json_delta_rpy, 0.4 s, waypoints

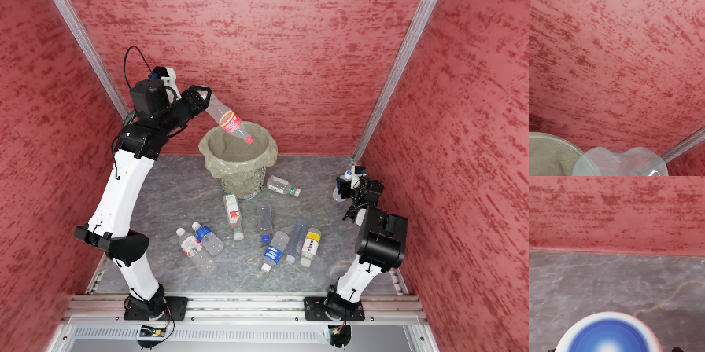R 466 -414 148, 96 15 -24, 14 -99 -4, 55. L 474 124 531, 92 -39 -10, -24 -74 63, 58. Camera -126 -60 885, 64 -1 -77, 0 -100 1

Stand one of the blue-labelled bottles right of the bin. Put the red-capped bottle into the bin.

{"right": {"position": {"x": 6.7, "y": -7.2, "z": -20.2}, "rotation": {"roll": -1.2, "pitch": -4.2, "yaw": 1.8}, "grip": 0.50}, "left": {"position": {"x": 17.4, "y": -10.2, "z": 37.8}, "rotation": {"roll": 24.6, "pitch": -22.1, "yaw": 4.9}, "grip": 0.51}}
